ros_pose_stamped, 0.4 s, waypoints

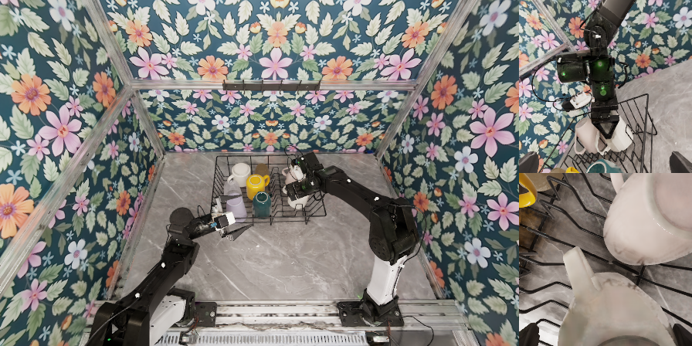R 427 -103 117, 43 18 -89, 40 -92 0, 95. L 242 111 266, 35 -94 4, -78 -32 -54, 95. Camera -122 65 899, 63 -1 -77, 0 -100 0
right_pose: {position: {x: 0.4273, y: -0.1035, z: 0.1172}, orientation: {x: -0.950, y: -0.199, z: -0.234, w: 0.048}}
right_gripper: {position: 0.0946}
left_pose: {position: {x: 0.2416, y: 0.1112, z: 0.2657}, orientation: {x: 0.434, y: -0.539, z: 0.686, w: 0.225}}
left_gripper: {position: 0.0949}

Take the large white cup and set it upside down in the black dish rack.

right_pose: {position: {x: 0.4247, y: -0.1053, z: 0.1993}, orientation: {x: -0.954, y: -0.198, z: -0.220, w: 0.045}}
right_gripper: {position: 0.0948}
left_pose: {position: {x: 0.2414, y: 0.1111, z: 0.2659}, orientation: {x: 0.433, y: -0.539, z: 0.686, w: 0.225}}
left_gripper: {position: 0.0954}
